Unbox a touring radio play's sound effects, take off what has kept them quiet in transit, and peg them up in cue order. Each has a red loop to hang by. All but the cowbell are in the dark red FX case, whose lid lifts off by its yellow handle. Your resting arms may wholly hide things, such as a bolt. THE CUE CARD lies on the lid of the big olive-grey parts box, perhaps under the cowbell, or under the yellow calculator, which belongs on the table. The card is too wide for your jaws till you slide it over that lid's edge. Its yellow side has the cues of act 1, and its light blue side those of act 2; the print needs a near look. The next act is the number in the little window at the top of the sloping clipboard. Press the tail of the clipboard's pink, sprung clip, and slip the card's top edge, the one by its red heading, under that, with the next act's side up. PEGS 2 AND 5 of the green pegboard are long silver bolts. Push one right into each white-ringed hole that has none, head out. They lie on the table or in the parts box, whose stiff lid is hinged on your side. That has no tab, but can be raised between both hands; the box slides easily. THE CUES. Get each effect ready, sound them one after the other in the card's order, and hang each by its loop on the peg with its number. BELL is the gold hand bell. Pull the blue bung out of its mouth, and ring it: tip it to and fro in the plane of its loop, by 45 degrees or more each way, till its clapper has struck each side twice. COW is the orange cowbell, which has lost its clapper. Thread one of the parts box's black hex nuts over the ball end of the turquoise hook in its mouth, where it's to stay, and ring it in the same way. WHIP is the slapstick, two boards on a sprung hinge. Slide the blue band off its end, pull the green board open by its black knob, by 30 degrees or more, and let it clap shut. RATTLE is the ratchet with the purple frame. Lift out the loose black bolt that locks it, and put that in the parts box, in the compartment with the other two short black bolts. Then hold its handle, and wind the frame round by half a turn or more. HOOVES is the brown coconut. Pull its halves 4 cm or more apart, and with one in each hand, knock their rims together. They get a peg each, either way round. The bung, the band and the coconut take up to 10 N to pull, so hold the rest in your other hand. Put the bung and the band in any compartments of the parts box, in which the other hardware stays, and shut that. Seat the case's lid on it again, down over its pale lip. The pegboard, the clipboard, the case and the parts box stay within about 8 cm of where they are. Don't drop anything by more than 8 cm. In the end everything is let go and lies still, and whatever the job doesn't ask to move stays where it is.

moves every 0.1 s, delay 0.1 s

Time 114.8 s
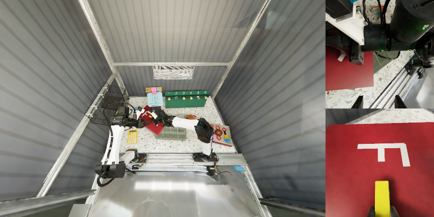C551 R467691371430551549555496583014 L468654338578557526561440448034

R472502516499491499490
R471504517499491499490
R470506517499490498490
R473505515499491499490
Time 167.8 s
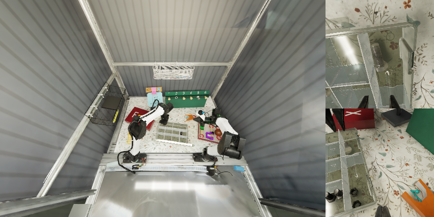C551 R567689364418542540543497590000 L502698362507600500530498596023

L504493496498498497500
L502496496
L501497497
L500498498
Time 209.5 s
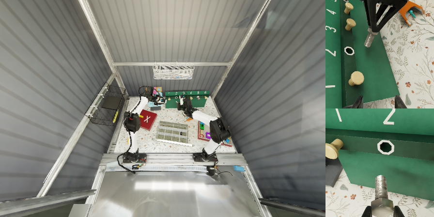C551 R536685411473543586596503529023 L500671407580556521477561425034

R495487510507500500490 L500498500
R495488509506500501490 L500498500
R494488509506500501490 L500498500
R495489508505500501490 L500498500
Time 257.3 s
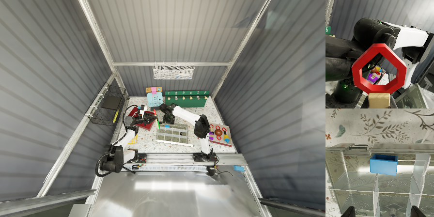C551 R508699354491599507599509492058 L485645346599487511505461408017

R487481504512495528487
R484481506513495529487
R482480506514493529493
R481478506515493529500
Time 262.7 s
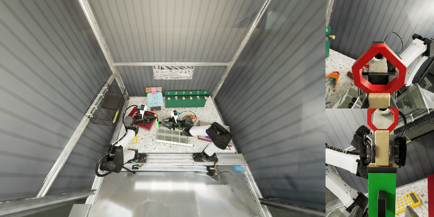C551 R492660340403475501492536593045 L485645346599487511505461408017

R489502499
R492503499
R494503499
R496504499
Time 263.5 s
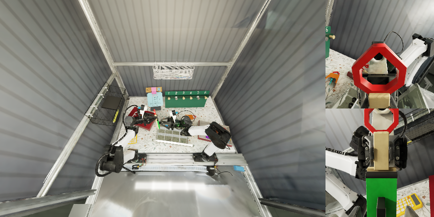C551 R489660340403475502492537592045 L485645346599487511505461408017

R499502499499500499460
R500501500500500499477
R500501500500500499492
R500501500500500499492
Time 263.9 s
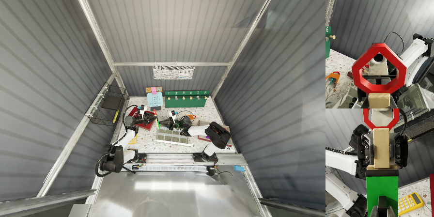C551 R489661340403476502492538592009 L485645346598487512506461408017

R500501500500500500492
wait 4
R502499501500498495506
R503498501500496490500
R505497501501494487500
R506497499501493485500
R506497499501492485500
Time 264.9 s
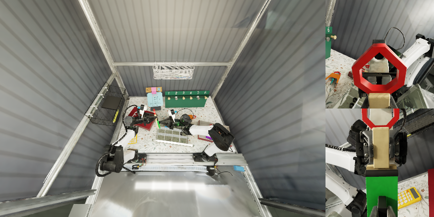C551 R489661340401484499493538592009 L485645347598487512506460408017

R506497499501492486500
R506496499501492486500
R506496499501493487500
R506496499501493487500 L501500498
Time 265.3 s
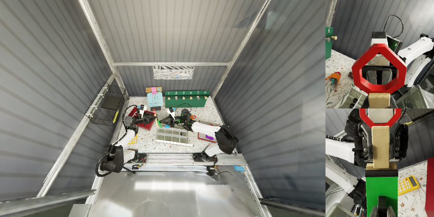C551 R491660341400498492492538592009 L485645347598487513507460409017

R506496498501493488500 L501501497
R506495498501494488500 L501501497
R506495498501494488500 L501501497
R505494499501494488500 L501501498
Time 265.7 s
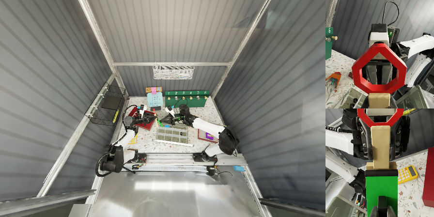C551 R492659341402513486492538592009 L485645347598487513506460409017

R505494500501494489500
R505494501501494489500
R504494501501494489500
R504493501501494489500
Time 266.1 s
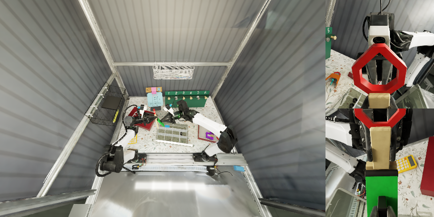C551 R494658342405526481492538592009 L485644347598487512506460408017

R504493501501494489500
R504492502501494489500
R503492502501494489500
R503492501501494489500
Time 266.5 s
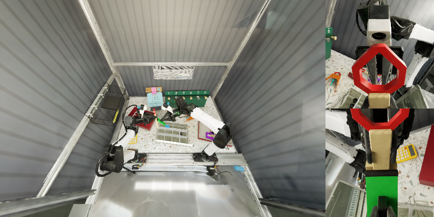C551 R495657342410537476491538592009 L485644347598486513507460408017

R503492501501494489500 L500502499
R503493501501497493500 L500502498
R503494500500499497500 L500502498
R502495500 L500502498
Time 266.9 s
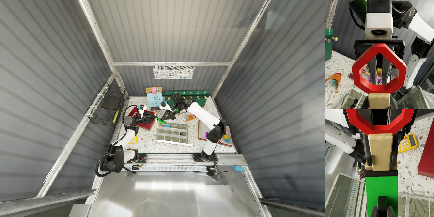C551 R496656343417548472490537592009 L485644347598486513507461408017

R501496501 L500502499
R501495501 L499502499
R501495501
R501495500
R500495500
R500495500
R500495500
R500495500
R500495500
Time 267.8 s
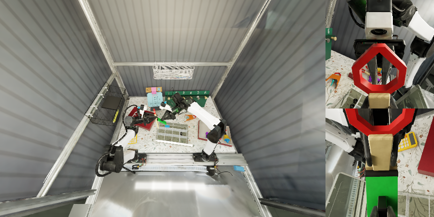C551 R496656343417549472490537592009 L485644347598486513506461408017

R500496500
R500496500500499502532
R500496500500499502532
R500498500500499501519 L500497503
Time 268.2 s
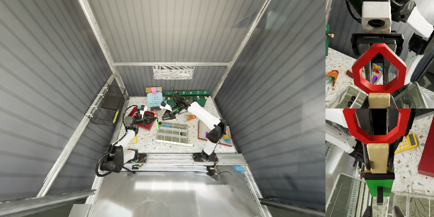C551 R496655343417548472491537592030 L485646345599488509504460408018

R499505496 L499491507502496498490
R499506496 L499491508502495497490
R499506497 L499491508502495497490
R500506498 L499491507501496498490
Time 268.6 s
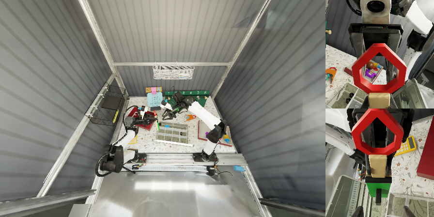C551 R496653344416546473490537592040 L485647345599489509504459409018

R500506498 L499492506502497498490
R500506498 L499493504
R500506498 L500496502
R500506498 L500498501
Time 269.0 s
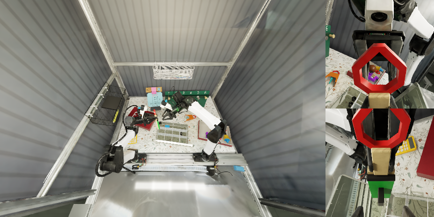C551 R496654344416547472490537592040 L485645346599487512506460408018

R500504499
R500503499
hold
hold
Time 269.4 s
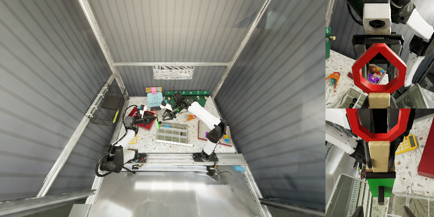C551 R496654343416547472490537592040 L485644346598487511506462408018

hold
hold
hold
hold
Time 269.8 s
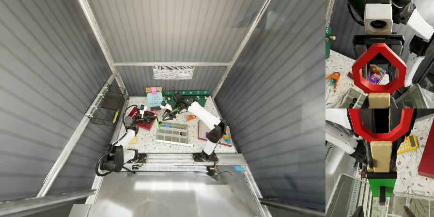C551 R496655343416547472490537592040 L485645346598487512505461408018

R512495505
R523488509
R534488509503502499500 L504505513497495498490
R540487510506504499500 L508509527494490496490
R535490502506503499500 L509510533493488495490
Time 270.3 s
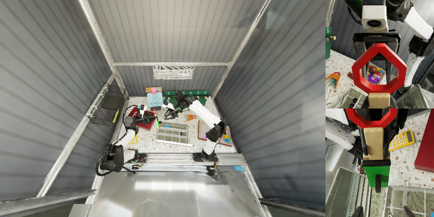C551 R503655347418550473493538592040 L486646348598486514507460409017

R538495496509504497500 L509512540492485495490
R542502494512506495500 L508511544493482495490
R546509496514508493500 L508510545493481496490
R547511499516508492500 L508511545493480497490
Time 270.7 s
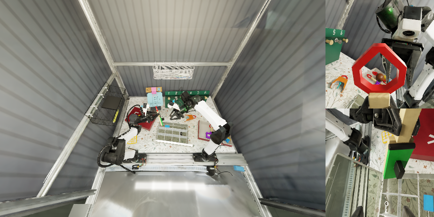C551 R515657345419555480499533594040 L490650360595483527516450415017

R545512503517508491500 L507511545493480499490
R545514505517508490500 L507512544493480500490
R545516506516507489500 L507513543493480502490
R546516505515507488500 L506514541493480504490
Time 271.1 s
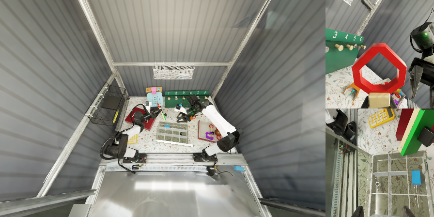C551 R527662345423563491507523597040 L494653371589485543528444422017

R546516504515506487500 L506514539494480505490
R547517502513506486500 L506514537494480506490
R548517501512505486500 L506516535494481508490
R549518500511505485500 L506516533494481509490
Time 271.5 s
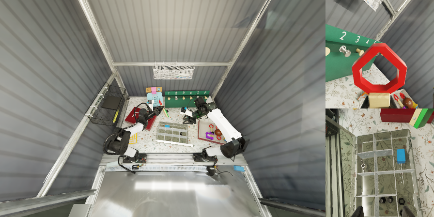C551 R541668346430571503515511598040 L498657382581492559543439433017

R549518499509504485500 L505515531494482510490
R548518498508503484500 L505515529494483511490
R548518498507503484500 L504515528494483511490
R549519497506502484500 L504515525495484513490
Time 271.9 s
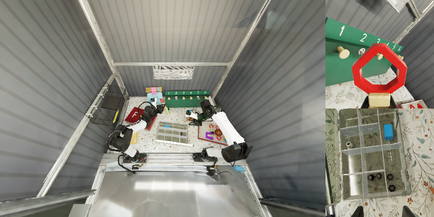C551 R555675347440579512521501598040 L501661391570503571558439446017

R549519496505502484500 L504516523495484513490
R549519496504502484500 L504515521495485514490
R548519495503501483500 L504515520496486515490
R548519494502500483500 L504514518496486516490
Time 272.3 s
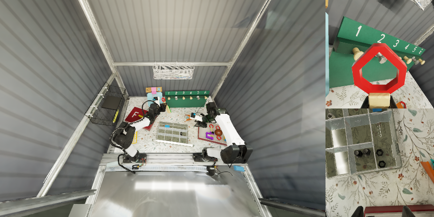C551 R571682347453587517524494597040 L505666399556517581574445461017

R548518494501500483500 L504514517496487516490
R549518493500500484500 L503514516496487517490
R549518494499500484500 L503514515497488517490
R549519494498499484500 L502515514497488518490
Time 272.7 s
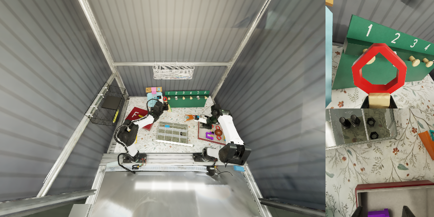C551 R586688346465592518525491596040 L508669405543528586585455472017

R549520495496499484500 L502515512497488518490
R549521496495498484500 L502514511497489518490
R550520496495498485500 L501513510497489519490
R550520495494498485500 L501513510497489519490
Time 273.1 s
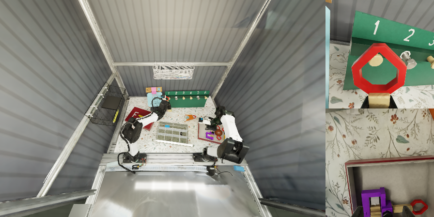C551 R598693345475596514524492597040 L510673408530535589592467481017

R550519494494498486500 L501514510497489520490
R547518494493498486500 L501514508497490520490
R544516494493498487500 L499515507497491520490
R539514494493498489500 L498515506498492519490
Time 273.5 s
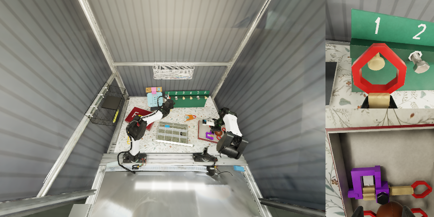C551 R611699344485599509523495597040 L514675412516540590598482491017

R534511494493499491500 L496513506498493517490
R524506494495499493500 L495513508499494514490
R515501495497499494500 L495512509499495512490
R510497496499500495500 L496510509499497509490
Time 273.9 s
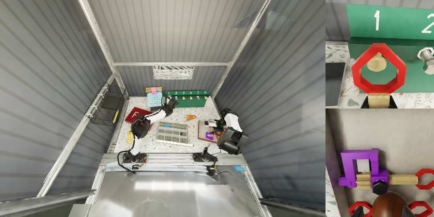C551 R619703344491600503520499598040 L514679415504543590600496497017

R508497495499501496500 L496509508499498507490
R507497495498501497500 L496508507499499505490
R507497494498501497500 L497507506499499504490
R506496495499501497500 L496507507499499503490
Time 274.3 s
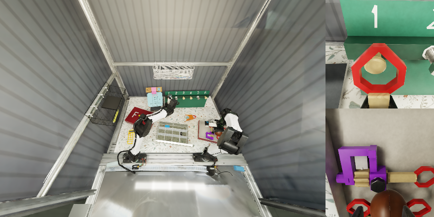C551 R621703344493600503520498598040 L515682417502543590600499498017

R504496496 L495507509499499503490
R501497497 L494506508499499503490
R500497498 L494505506500499503490
R499498499 L495504504
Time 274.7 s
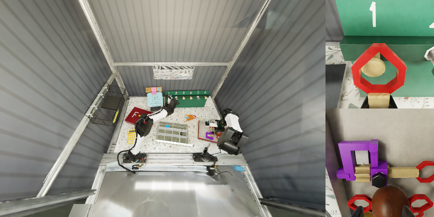C551 R622702343495600503521498598040 L515683418502543590600500498017

L496502502
L496502502
L496502502
L496502502
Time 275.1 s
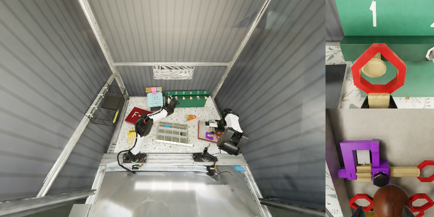C551 R622702343495600502521499598040 L515683418502543590600500498017

L496502502
L497502502
L498501501
hold
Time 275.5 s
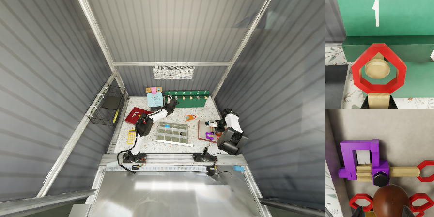C551 R622702343495600502521499598040 L514684419500544590600502499017

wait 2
R500509500 L499503499499500500490
R500518500 L499507498498500500490
R499527500 L499507499
R500532500 L499508499498499501490
R501532503 L499508501
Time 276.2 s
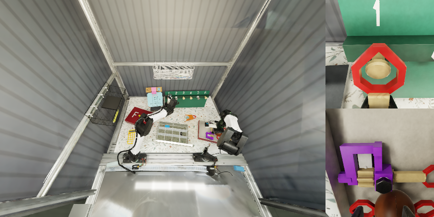C551 R621707341494600501521500598040 L514684419500544590600502499017

R502532505 L499508502499498501490
R503524505 L499505503500497501490
R503516505 L499502504500497500490
R502509504 L499500504
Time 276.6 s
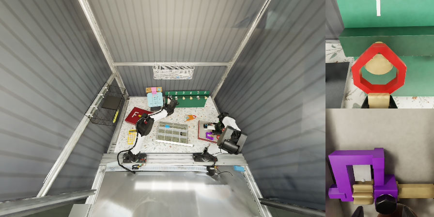C551 R621713342495600502521499598040 L514687419498545589600504500017

R501508502 L500500503
R500508500 L499502501
R499508499 L500504501
R499508499498500501460 L500504501
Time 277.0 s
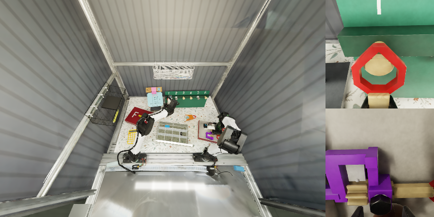C551 R622714343496600504521497598040 L514688420497544590600505501017

R499505499499500501460 L500505501
R500502500499500501480 L500505501500499500490
R500502500500500501480 L500505502
R500502500500500501480 L500504504500497500490
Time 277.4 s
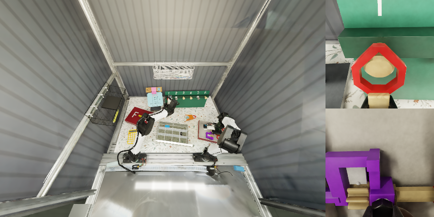C551 R621715342495600503521498598021 L514688421497543590600504502017

R500502500 L500504506500496501490
R500502500 L499505508502496502490
R500502500 L499504508504496502490
R500502500 L499503505503497501490
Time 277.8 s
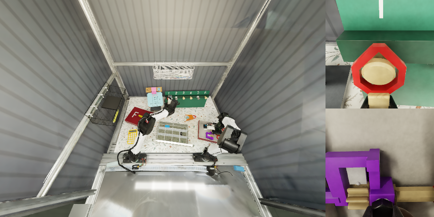C551 R621715342495600503521498598021 L513689423493540591600505506017

L500503506505497501490
L500503507506498501490
R500502500 L501502508507498501490
R500502500 L500501508511499501490
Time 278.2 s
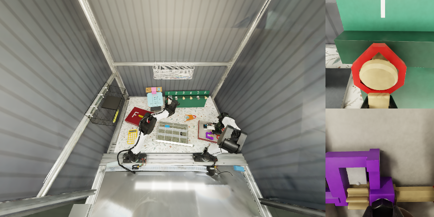C551 R621715342495600503521498598021 L513690425490536593599506508017

R500502500 L500501506514499500490
R500502500 L499502504512499500490
R500502500 L499501502508500500490
L500497501504500500490
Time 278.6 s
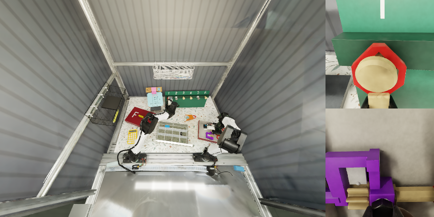C551 R621715342495600503521498598021 L513691427489525596599506510017

R500502500 L500497500
R500502500
hold
R500502500
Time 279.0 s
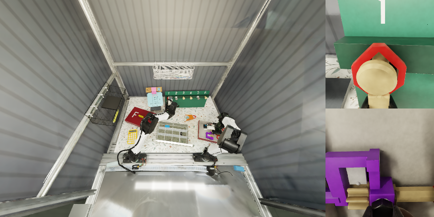C551 R621715342495600503521498598021 L513690427489523597599506510017

R500502500
R500502500 L500502499
L500502499
hold
R500502500
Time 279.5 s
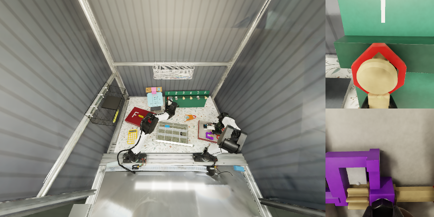C551 R621715342495600503521498598021 L513691427489524597599506510017

hold
R500502500
R500488500 L501499500500501499522
R500473500 L501499500500501499522
R500459500 L501499500500501499519
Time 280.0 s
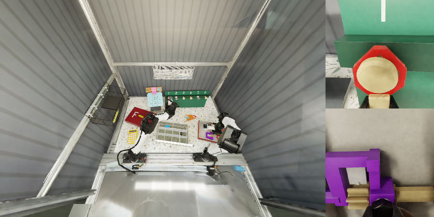C551 R621714342495600502521499598021 L513691427489523597599506510029

R499448500
R486449497500499502490 L502498488
R473453493501499503490 L503496476
R473466490500499504490 L504493477
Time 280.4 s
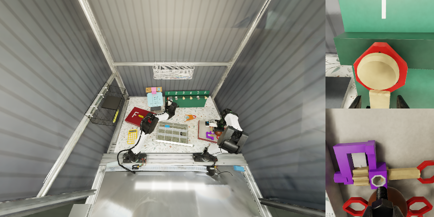C551 R621702344494600503521498598021 L512693425488524596599506510038

R465472490500499506490 L506484476
R461476492500499506490 L507480476502499498500
R453474494502499507490 L503479473503498498500
R450474494503499507490 L502477475503498498500
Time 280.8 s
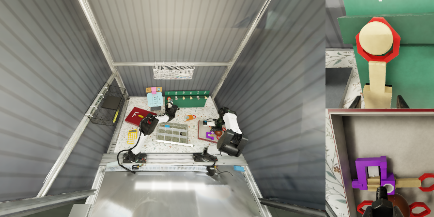C551 R612698343490599501517500598021 L514694419490526596599508508038

R450475493503501508490 L501478477503497498500
R450477493503501508490 L500479479503497498500
R450481493502502509490 L499482485503497498500
R450483493502502509490 L498485490502498498500
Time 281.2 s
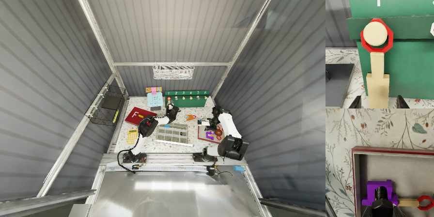C551 R597694342484599503513499599021 L515691413490525596599508508038

R450486493502502509490 L498486495502498498500
R450489492502502510490 L498486496502498498500
R450493492502503510490 L499486496502498498500
R451496493502503510490 L499485496502498498500
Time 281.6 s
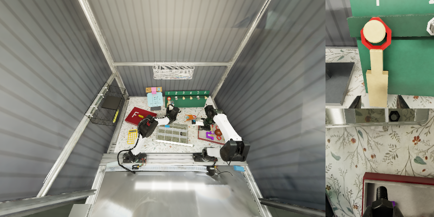C551 R579692341476597503510500599021 L516691411490525596599507508038

R452498496503503510490 L498487497502498498500
R457498498504503509490 L498492498
R463497500504503509490
R469495501504503508490 L501503499
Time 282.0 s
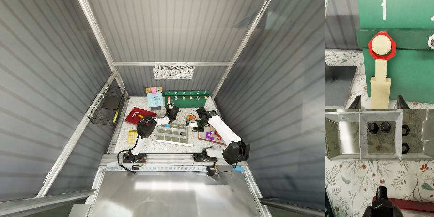C551 R568695339471596502509501600021 L515686411489522597599505511038

R476494502504503507490 L501505499
R479494501504503507490 L501504500
R482495500503502506490 L501504500
R483494500503501506490 L501504500
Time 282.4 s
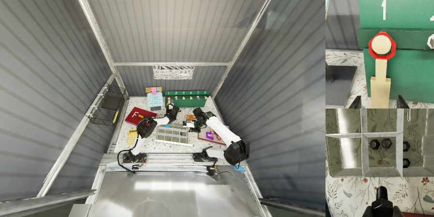C551 R561696339468595503511500599021 L515686411488523597599505511038

R484493500503500506490 L501503500
R484494500503500506490 L501503500
R484494499503500505490 L501503501
R484495499503500505490 L501502501
